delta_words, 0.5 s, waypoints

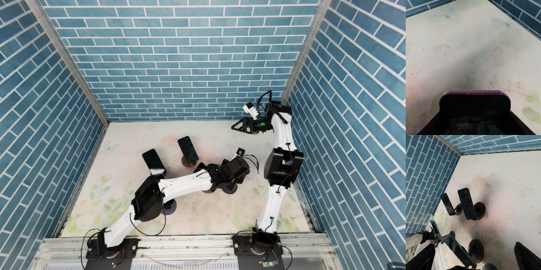R 167 644 585, -85 47 23, 52 71 48, 93. L 158 767 438, 39 65 65, 85 2 -53, 71. Camera 884, 0 76 65, 100 1 0

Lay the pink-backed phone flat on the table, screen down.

R tipaway 0 L right 1 up 65 away 1 tipnear 2 cw 6 tipright 6 close 10
